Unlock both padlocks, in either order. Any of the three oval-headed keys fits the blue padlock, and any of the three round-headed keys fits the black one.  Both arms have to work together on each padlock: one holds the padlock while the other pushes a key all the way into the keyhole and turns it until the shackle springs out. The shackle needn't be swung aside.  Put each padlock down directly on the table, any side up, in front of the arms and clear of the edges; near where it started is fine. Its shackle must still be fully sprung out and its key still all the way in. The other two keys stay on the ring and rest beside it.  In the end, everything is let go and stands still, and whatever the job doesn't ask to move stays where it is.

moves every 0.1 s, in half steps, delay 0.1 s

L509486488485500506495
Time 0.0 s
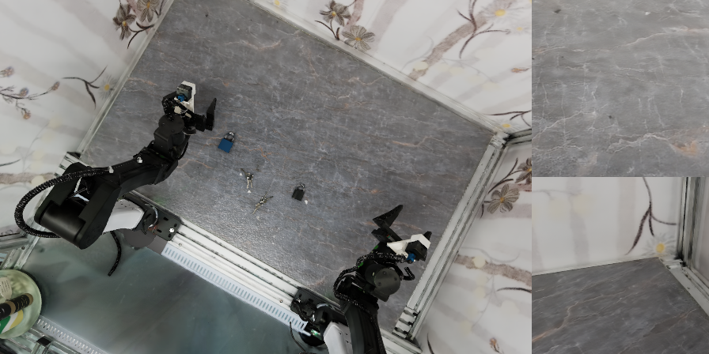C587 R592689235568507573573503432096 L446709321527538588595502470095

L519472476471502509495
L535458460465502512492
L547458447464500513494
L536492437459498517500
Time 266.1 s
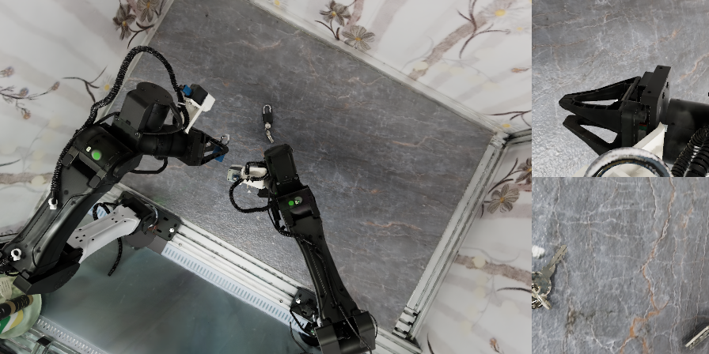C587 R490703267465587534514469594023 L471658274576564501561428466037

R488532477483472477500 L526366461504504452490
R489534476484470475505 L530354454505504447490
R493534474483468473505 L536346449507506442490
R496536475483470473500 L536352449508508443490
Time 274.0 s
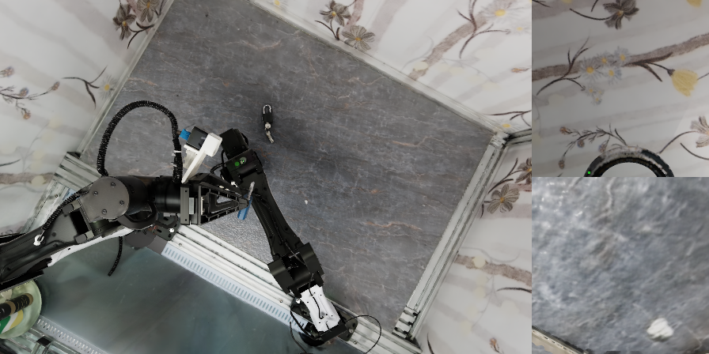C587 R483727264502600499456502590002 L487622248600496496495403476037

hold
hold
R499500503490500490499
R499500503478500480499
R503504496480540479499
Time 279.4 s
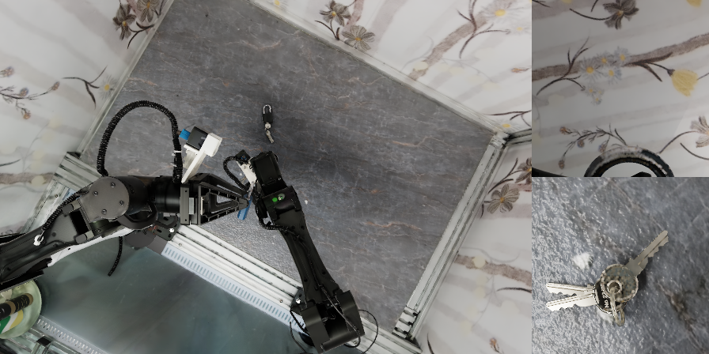C587 R487718260471594521577509564028 L487622248600495496495403476037

R497496504
hold
hold
hold
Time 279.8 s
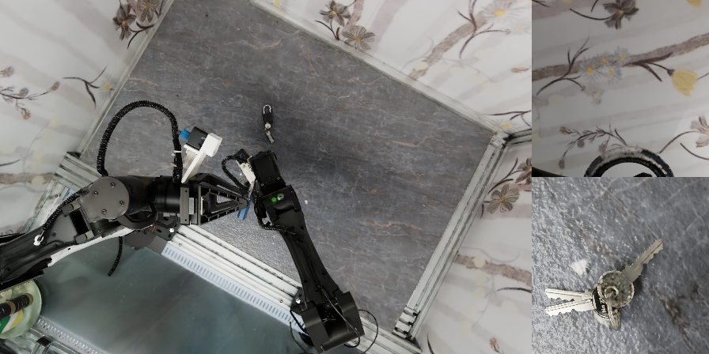C587 R487717260472594521577508564028 L487622248600495496495403476037

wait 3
R502500504502512499500
R502500504503526496500
R506500506504538495500
R507500508506544494500
R512500509508548493500
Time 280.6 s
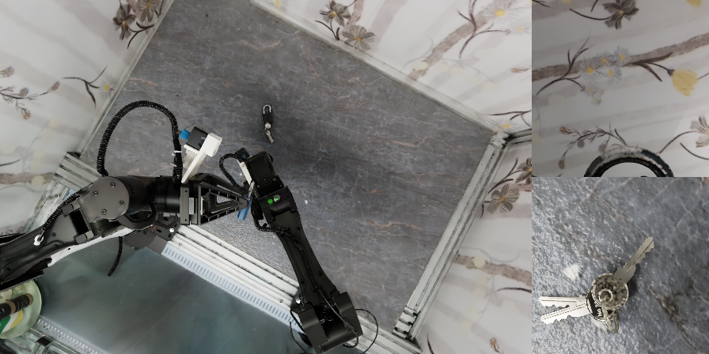C587 R487718260477594525584506554028 L487622248600495496495403476037

R516498512508550493500
R514494513508550493500
R514494513510550493500
R513494511509538495500
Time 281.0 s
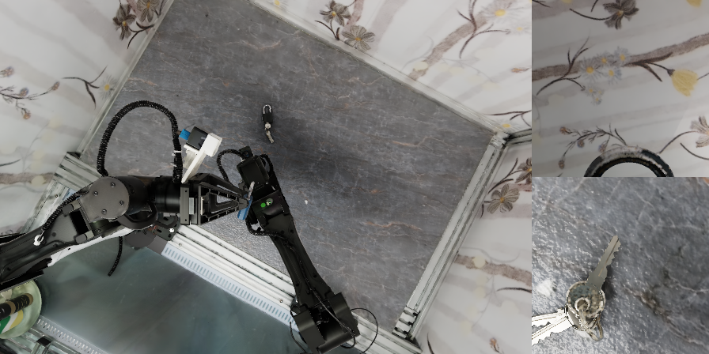C587 R488718261488595530594501534028 L487622248600495496495403476037

R510494510507526496500
R510494510506516499500
R509494509504508500500
R506494506504506500500
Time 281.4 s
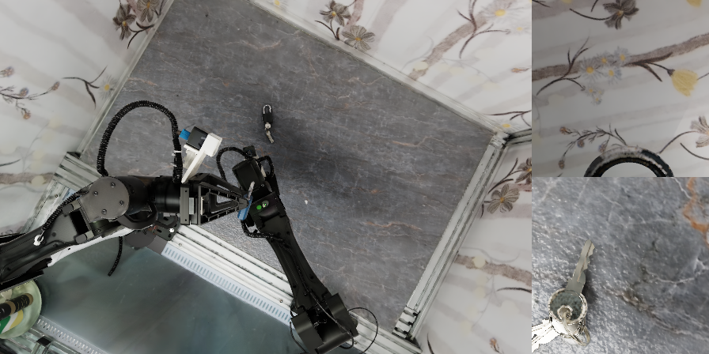C587 R488718261492594532597500525028 L487622248600495496495403476037

R504494507
R504494507
R503494505
R502496504
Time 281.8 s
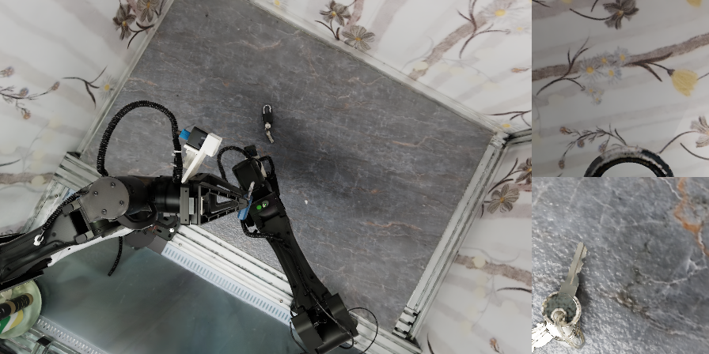C587 R489718262493594533597499523028 L487622248600495496495403476037

R501496502
hold
hold
hold
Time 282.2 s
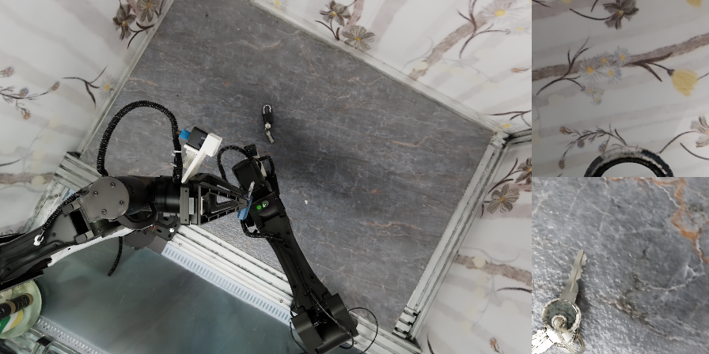C587 R489718262493594534597499523028 L487622248600495496495403476037

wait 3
R500496500
R500496500
R480500513501504506500
R462506523503510510500
R463506524503510510500
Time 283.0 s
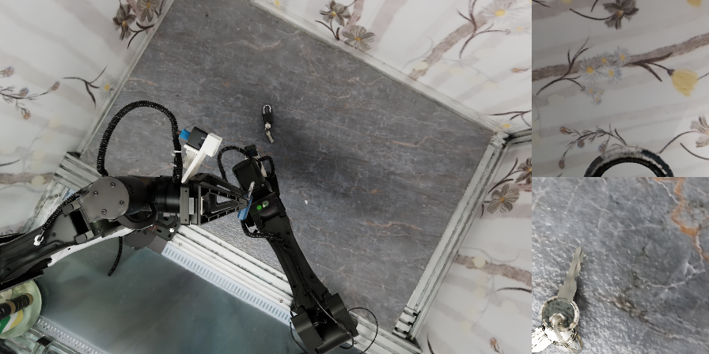C587 R489718263493594534598500521028 L487622248600495496495403476037

R458522527502512512500
R462540523499512512500
R468546520497512511500
R470546516499508510500
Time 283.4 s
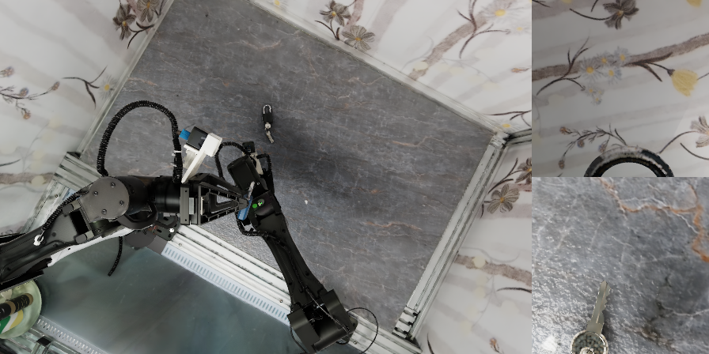C587 R485720266490592537599504515028 L487622248600495496495403476037

R474540514499504507500
R476538511499502507500
R481542506
R483542502
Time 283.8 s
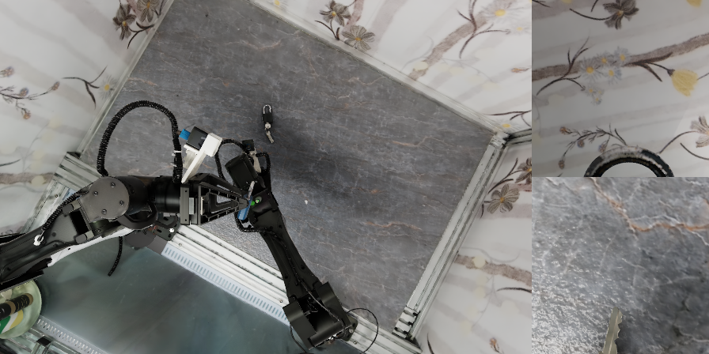C587 R483721268489591540599507512028 L487622248600495496495403476037

R485546497494498501500
R487550493494498501500
R489552492494498501500
R489546492493498499500
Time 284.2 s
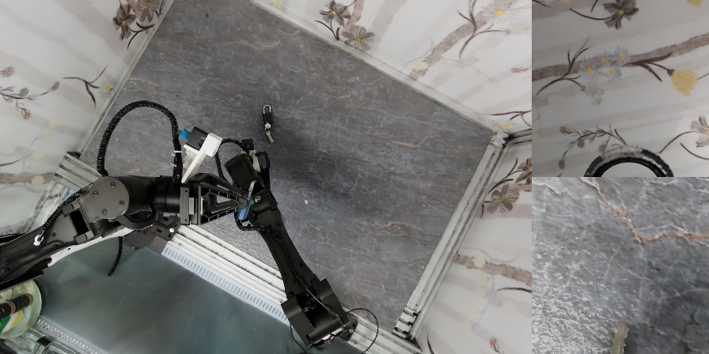C587 R482723268488591540599507512028 L487622248600496496495403476037

R488540495493498499500
R488534495494498501500
R489532497494498501500
R491532496494498501500
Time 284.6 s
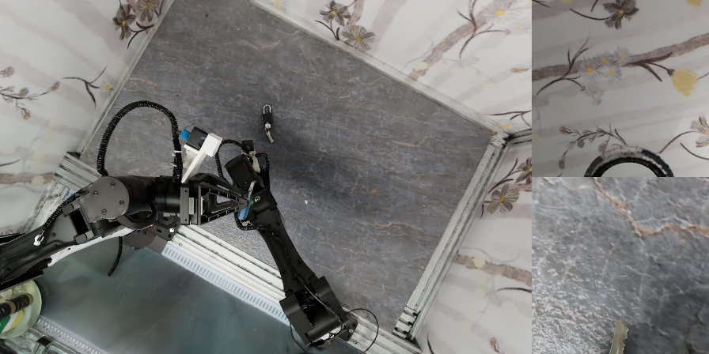C587 R482724268488591540599507512028 L487622248600496496495403476037

R490532494493498499500
R491526496494498501500
R492514498
R494500501
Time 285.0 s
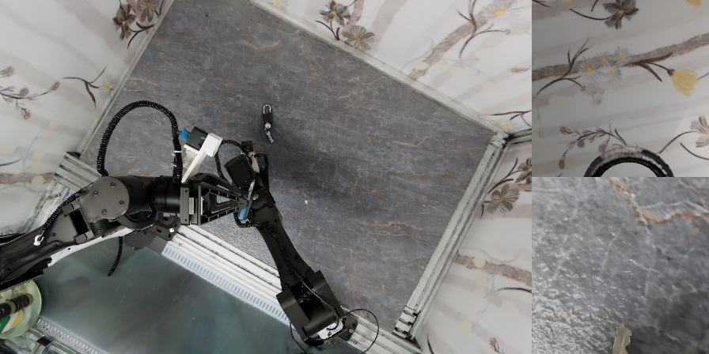C587 R482729267489592537599507512028 L487622248600496496495403476037

R496498502
R497498504
hold
hold
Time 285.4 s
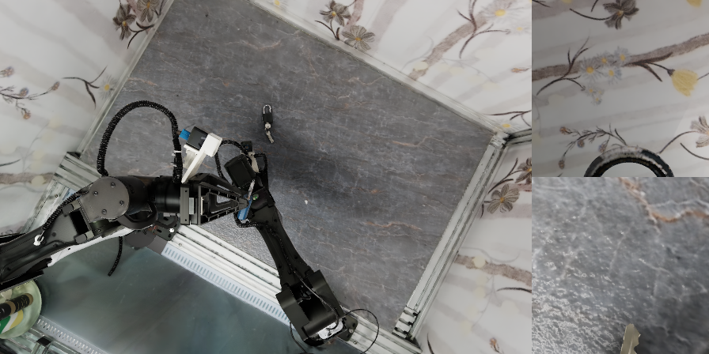C587 R481729267488592537599508513028 L487622248600496496495403476037

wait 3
R502498499
R501498497
R501498497500500500472
R501498497500500500472
R501500497499500498483
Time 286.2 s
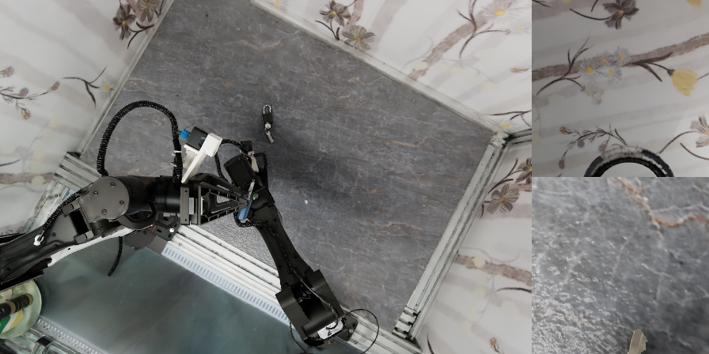C587 R481728268487592537599508513017 L487622248600496496495403476037

R503500496499500498483
R503500496499500498483
R503500496
hold
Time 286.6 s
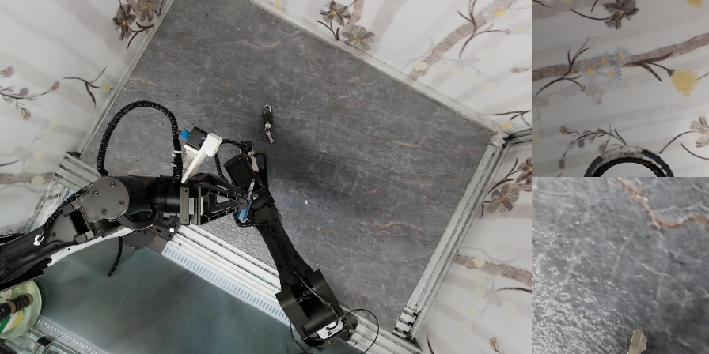C587 R481728268487592537599508513017 L487622248600496496495403476037

hold
hold
hold
hold
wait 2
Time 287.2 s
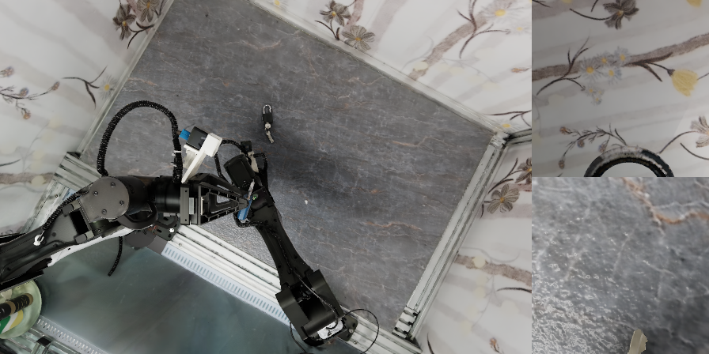C587 R481729267488592537599508513017 L487622248600496496495403476037

hold
R503468496505502509490
R501438493509502520490 L501500502497500499490
R501412488513504527490
R495388487517504536490
R493380490521504539490 L500498500496500500490
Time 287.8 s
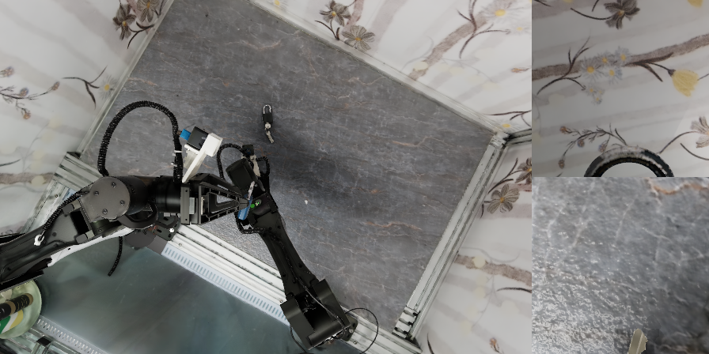C587 R481721264482590538598515512017 L487622248600496496495403477037

R493386488521504539490
R494396481518504538490
R493398474518504538490
R492398473518504538490 L500498500498500501490
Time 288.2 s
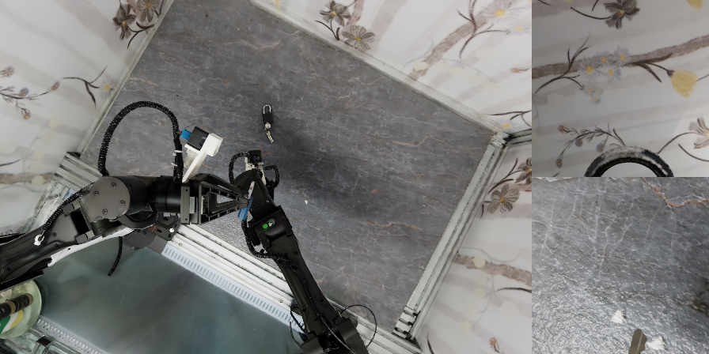C587 R482706259470584546595528511017 L487622248600496496495402478037

R494396472518504538490
R494396472519502540490 L500498500496500502490
R494398467518502538490
R494400464518502538490
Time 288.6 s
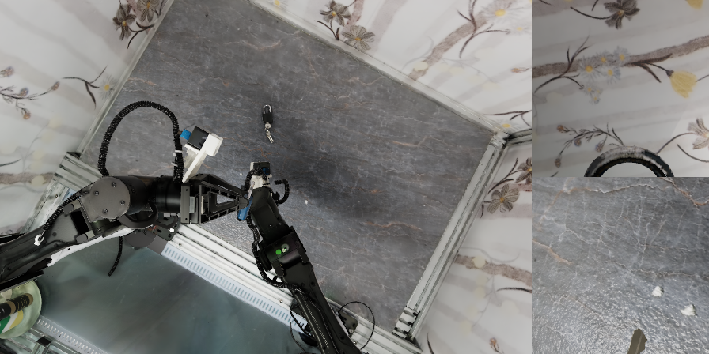C587 R482693253460576551590541511017 L487622248600496496495402479037

R493398463518502538490 L500500500496500502490
R494400460518502538490
R494400460520502537490
R492402456520502537490 L500498500496500502490
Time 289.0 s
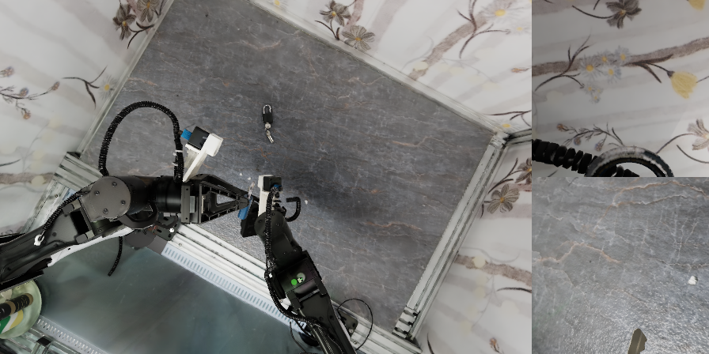C587 R484680246451566558584553510017 L487623248600497496496402481037

R490402456520500537490
R490402456518500538490
R491402457518502538490 L503504501496500502490
R491402455520502537490 L503504501
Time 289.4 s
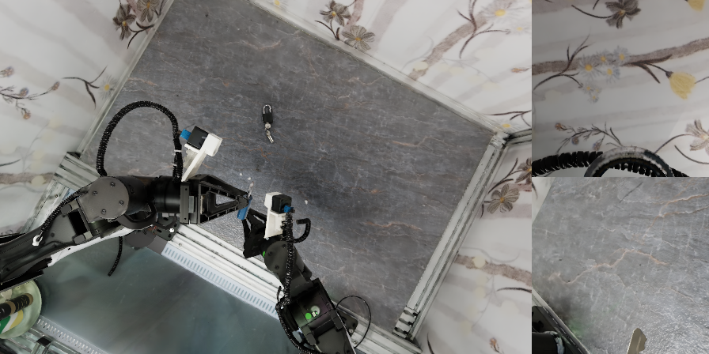C587 R484667238444554563576564513017 L487622248600497496496402482037

R493402454521502539490
R495400457522504540490 L500500500497500499490
R499402464522506540490
R499398469523506542490 L500500500497500499490
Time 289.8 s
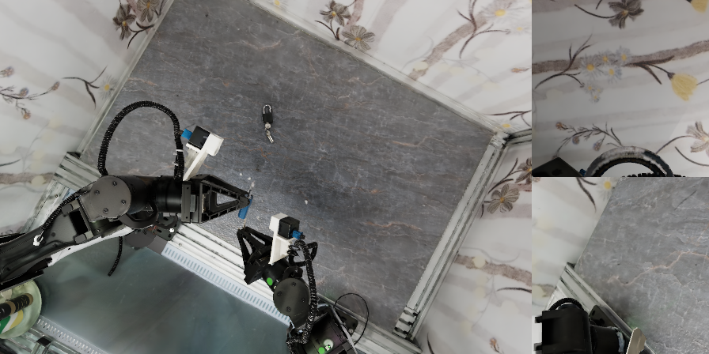C587 R483655229436540565564575517017 L487623248600498496497401484037

R500396470525508546490
R501408477524508539490 L500500500498500501490
R500404484525510546490 L500500500496500502490
R502402492526510547490
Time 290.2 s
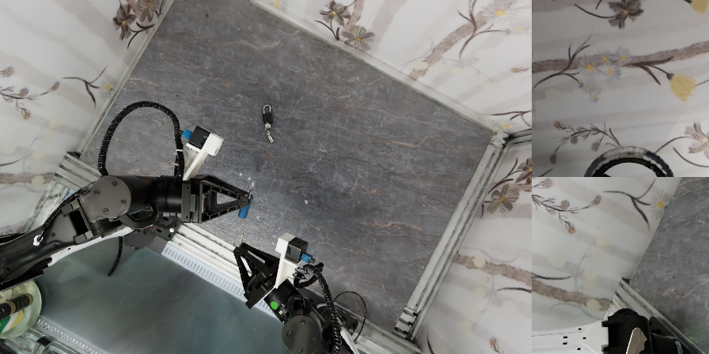C587 R482644223432524569551583521017 L487623248600498496497401485037

R501416497524510539490
R501414506526510543490
R502416512527510545490 L500500500496500502490
R503422514526508543490
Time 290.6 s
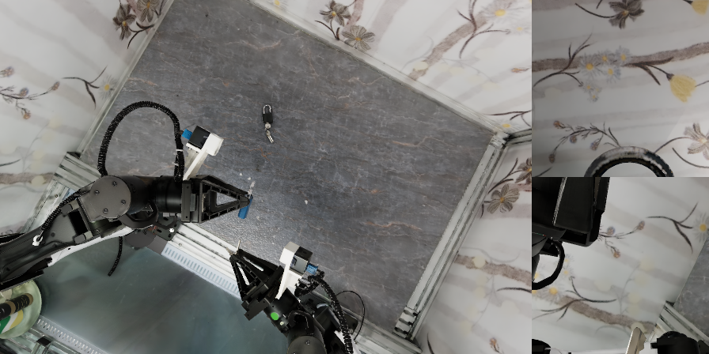C587 R481638223432510573539589525017 L487622248600498496497401486037

R502428517524506539490
R501434518524506535490
R502444520522504531490
R503450519520504528490
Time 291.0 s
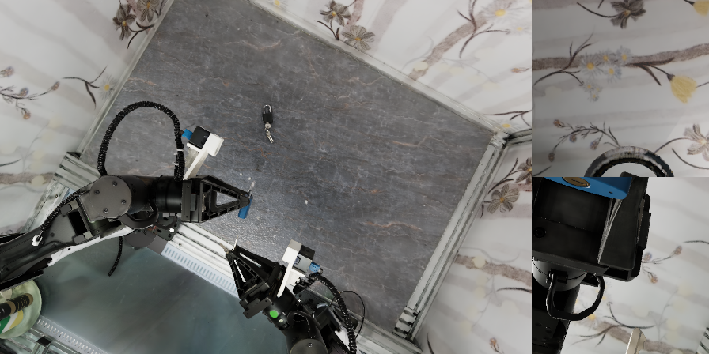C587 R480633225433497574528592529017 L487623248600499496498401487037

R505450518521504527490 L500500500497500499490
R506450515521504525490
R506454515520504524490
R509456509518504520490
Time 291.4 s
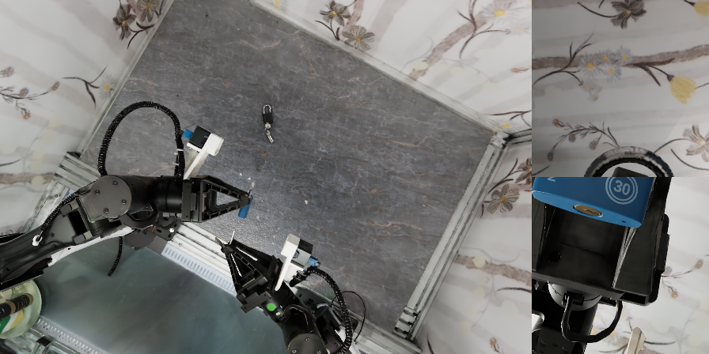C587 R479631228434490575521593531017 L487623248600499496498401488037

R511462503516502516490
R512466501514502513490
R511470499513502511490
R508474498512502509490
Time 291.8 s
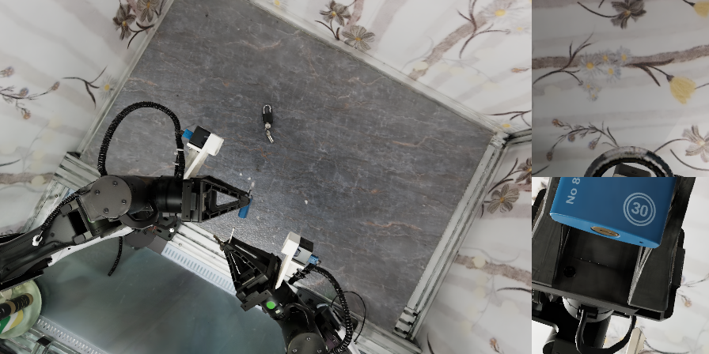C587 R479629229435487575519593533017 L487623248600499496498401488037

R508474498512502509490
R508476498511502508490
R508478498510502506490
R506484499507502505490
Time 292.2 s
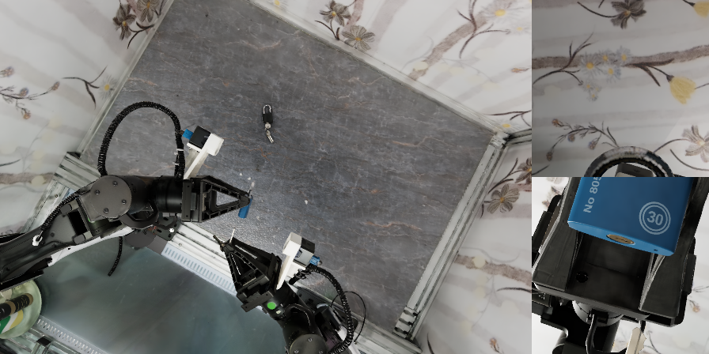C587 R480627229436482575516592536017 L487623248600499496498401488037

R504490498
R502496499
hold
hold
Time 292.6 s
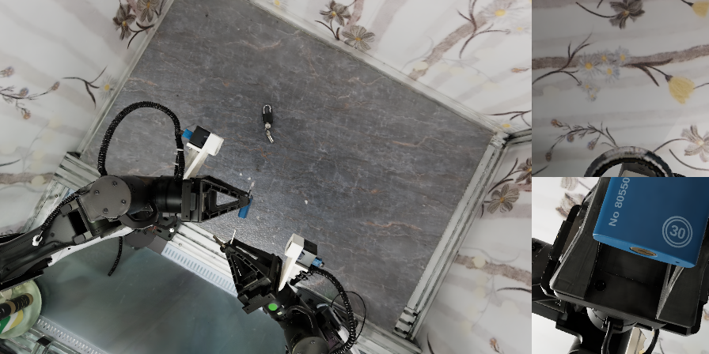C587 R480626229436480574514592537017 L487622248600498496498401488037

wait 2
R502494508496504497490
R507484517492508498490
R507482521492508498490
R508482523495506498490
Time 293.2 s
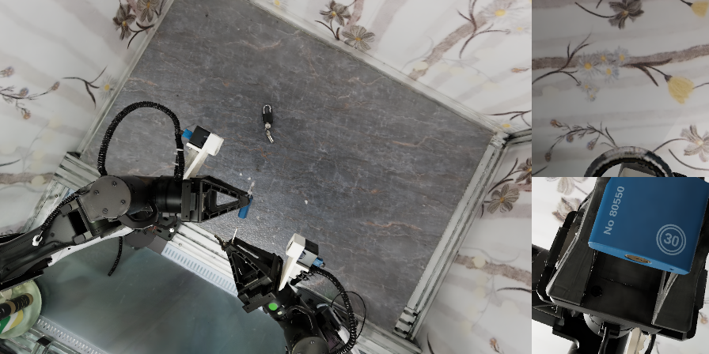C587 R481624230438481576516592536017 L487622248600498496498401488037

R504494520495504498490
R501500518495500498490
R498496513
R499492510
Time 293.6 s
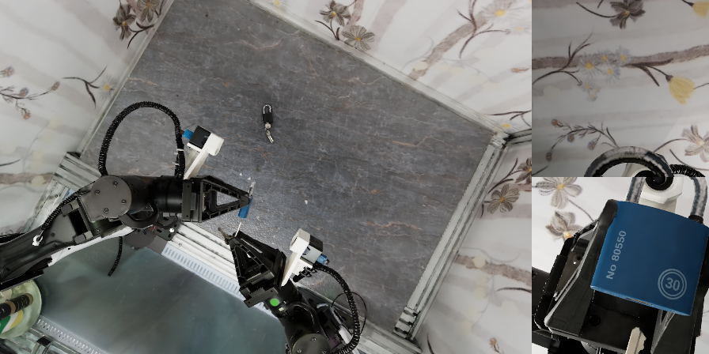C587 R483625233441482579518592534017 L488623248600498496498401488037

R496488505
R491488500498494501490
R490488499498494501490
R492488498498494501490
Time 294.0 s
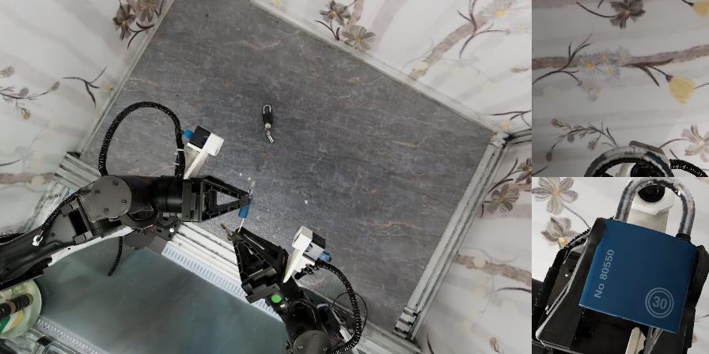C587 R483625234442482579518592534017 L488623248600498496498401488037

R492488498498494501490
R492492498
R496498500
R496504502
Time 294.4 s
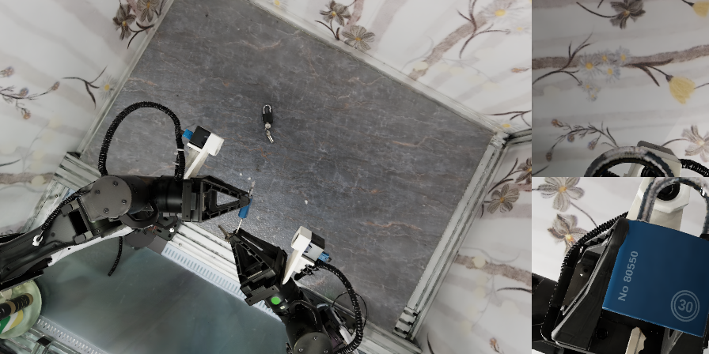C587 R482623234440482578517592535017 L488623248600498496498401488037

hold
hold
hold
hold
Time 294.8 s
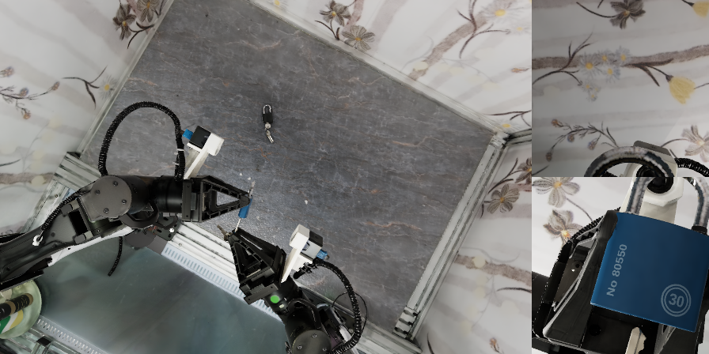C587 R482624234439483578517593534017 L488623248600498496498401488037

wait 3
R503500501
R504500503
hold
R501500502
hold
hold
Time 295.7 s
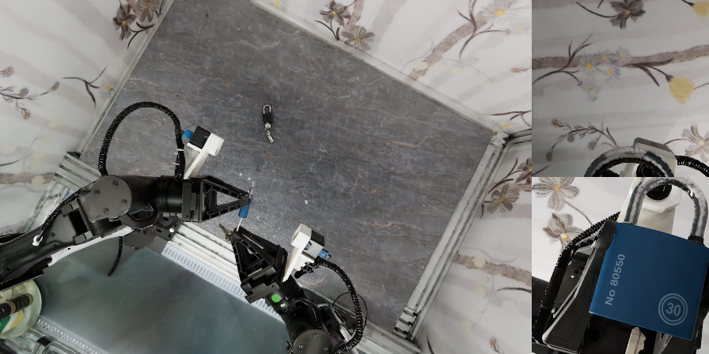C587 R483624234440483578518593534017 L488623248600498496498401488037

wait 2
R498500501
hold
R499500503
R500498504
R502498504
R502496504
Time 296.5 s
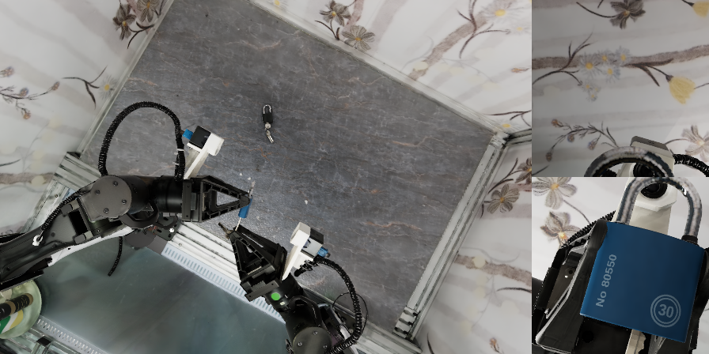C587 R482624235439484578518593533017 L488623248600498496498401488037

R503494505
R503494510
R505494509
R503496505
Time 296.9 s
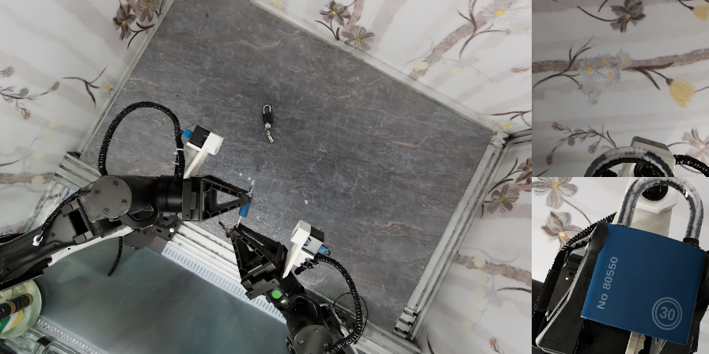C587 R483624236439483577517593534017 L488623249600498498498401488037

R502496504 L500500496
R501496502 L500500496
R502496504 L500500496
R502496504 L500500496
R502496504 L500500496
L500500496
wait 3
L500502496
L500502496
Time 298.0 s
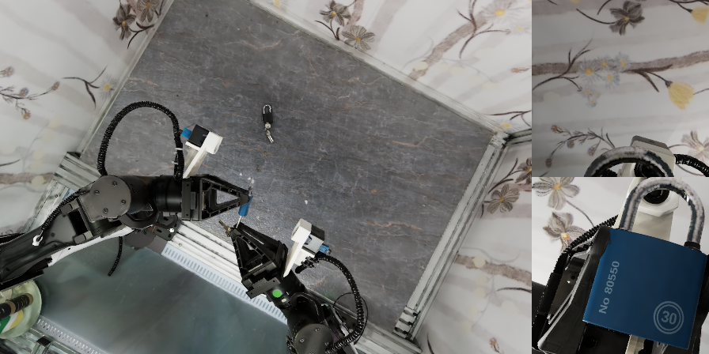C587 R483624236439483577517593534017 L487623249600498498498401488037

R502500504 L500502496
R503500505 L500502496
R504500507 L500502496
R504498507 L500502496
R505498509 L500502496
R506498511 L502502495
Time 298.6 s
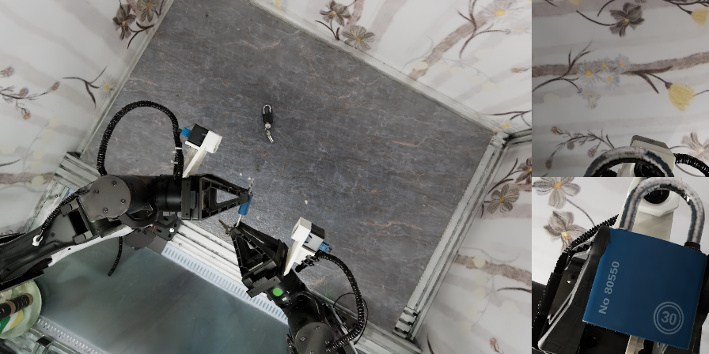C587 R483623237438483577517592534017 L487622249600498499498401488037

R506498511 L501502493
R505500509 L501504493
R505500509 L501504493
R504500507 L501504490
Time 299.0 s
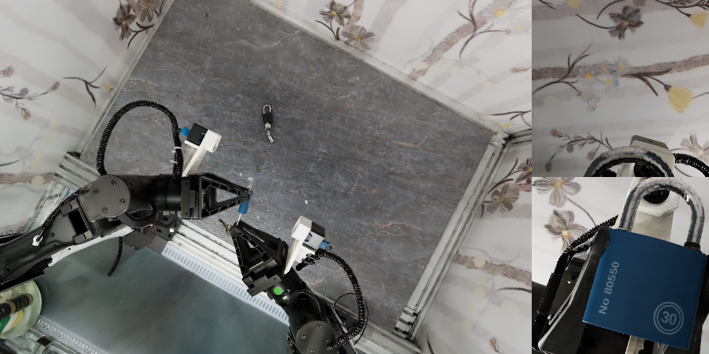C587 R483623237438483576516592534017 L487622250600497500497401488037

R504500507 L501504490
R506500506 L501504490
R506500506 L501504490
R506500506 L501504490
R504500507 L500504491
R504500507 L500504491
R506500506 L501504493
R506500506 L501504490
R506500506 L501504490
R506500506501498506490 L501504490
R507500505501492511490 L501504490
R507500505503492514490 L501504490
R506504503506494515490 L501508488499506503490
R504506503502500504490 L501510488498506505490
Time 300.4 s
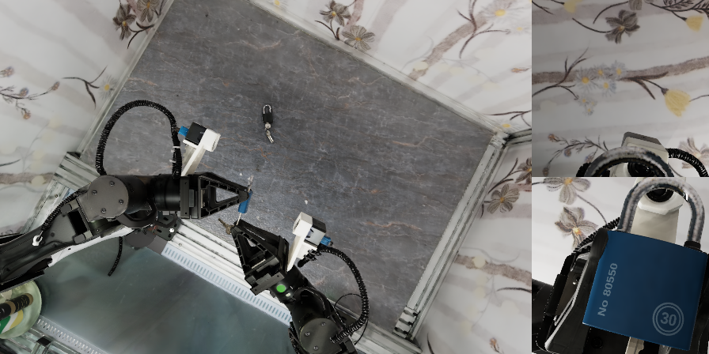C587 R483622237435479573510593536017 L487621250600496501496401487037

R504506503497502490490 L502510487498506505490
R505508502493506479490 L503512489498506505490
R505508502491506471490 L503512489498506505490
R505510502492508473490 L503512489498506505490
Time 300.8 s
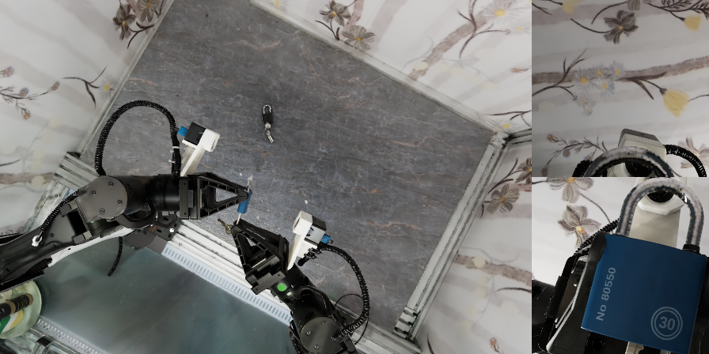C587 R483622237434483573513593534017 L487621250600495501495401487037

R505514502494508476490 L503516489498506508490
R505514502499508494490 L503518489498506508490
R505514502505506509490 L503516489498506508490
R506512503505506509490 L503514489498506505490
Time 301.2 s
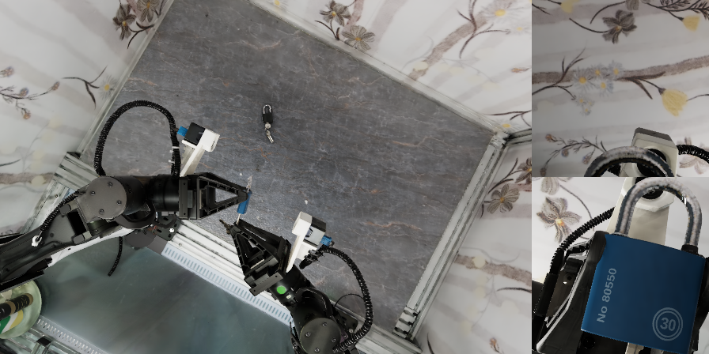C587 R483622237434487574518593532017 L487621250600496501496401487037

R506510503505506509490 L504512491498506505490
R505506502504506503490 L504508491499506503490
R505506502504506503490 L504508491499506503490
R506506503503506501490 L504508491499506503490
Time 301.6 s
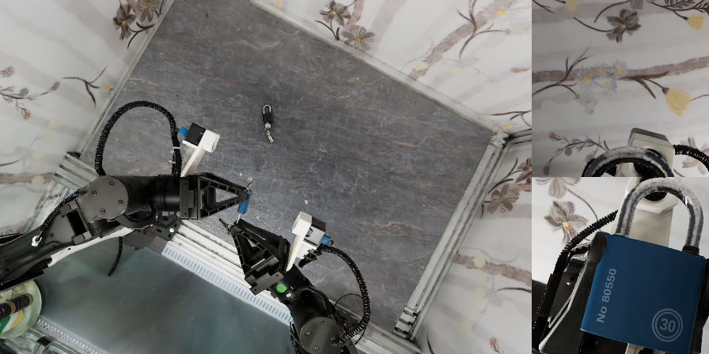C587 R483623237434484574516593533017 L487622250600497500497401487037

R505506502503506501490 L502508492499506503490
R505506502503506501490 L502508492499506503490
R506506503503506501490 L502508492499506503490
R506506503501506502490 L502508492499506503490
